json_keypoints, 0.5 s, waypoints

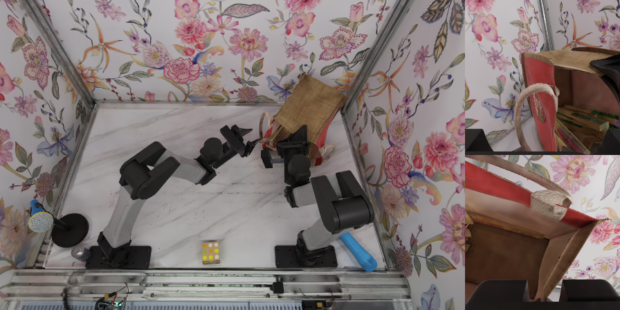R 377 -311 203, 99 -8 10, -7 30 95, 5. L 399 -143 131, 60 -79 13, -77 -61 -20, 45. Camera -198 -43 932, 54 -2 -84, -1 -100 2
{"right": {"points": [258.3, -301.5, 190.9, 378.2, -314.9, 190.7, 376.4, -307.2, 214.8]}, "left": {"points": [327.8, -47.6, 115.3, 374.5, -162.4, 124.6, 424.1, -123.0, 137.6]}}

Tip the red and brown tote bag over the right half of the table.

{"right": {"points": [263.3, -300.0, 186.9, 383.3, -309.3, 186.5, 382.2, -303.2, 205.5]}, "left": {"points": [328.0, -48.5, 106.4, 372.6, -164.5, 113.5, 423.9, -125.1, 127.2]}}
